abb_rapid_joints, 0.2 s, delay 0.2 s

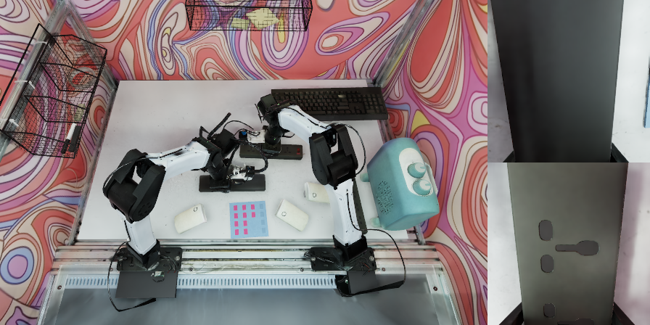R joints 27 130 101 -57 -11 -60, 390 -75 20, -1 19 -98, 100 -5 -2, 56. L joints -39 106 65 -43 9 52, 255 69 26, -1 -20 -98, -100 0 1, 57. Camera -142 -2 945, 46 1 -89, 0 -100 -1
T_ROB_R: MoveAbsJ [26.8,130.4,101.4,-57.0,-10.6,-60.1], vmax, fine, tool0;
T_ROB_R: g_MoveTo 56.4;
T_ROB_L: MoveAbsJ [-38.7,105.9,65.4,-42.6,9.3,52.0], vmax, fine, tool0;
T_ROB_L: g_MoveTo 56.9;

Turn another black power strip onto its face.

T_ROB_R: MoveAbsJ [26.8,128.6,104.9,-61.7,-10.6,-60.3], vmax, fine, tool0;
T_ROB_R: g_MoveTo 14.7;
T_ROB_L: g_MoveTo 16.3;
